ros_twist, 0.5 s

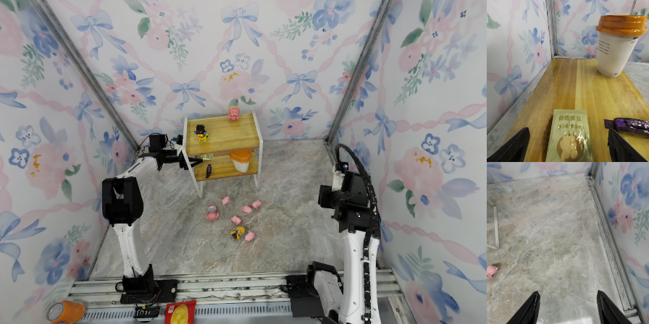R 249 -365 260, 69 -13 -71, -18 -98 0, 55. L 512 141 190, 18 -97 -18, -98 -19 0, 80. Camera -100 -71 892, 62 1 -78, -3 -100 -3

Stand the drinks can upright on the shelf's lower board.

right_twist: {linear: {x: 0.000, y: 0.000, z: 0.000}, angular: {x: 0.00, y: 0.00, z: 0.00}}
right_gripper: {position: 0.055}
left_twist: {linear: {x: -0.030, y: 0.106, z: 0.038}, angular: {x: 0.10, y: 0.19, z: 0.27}}
left_gripper: {position: 0.081}
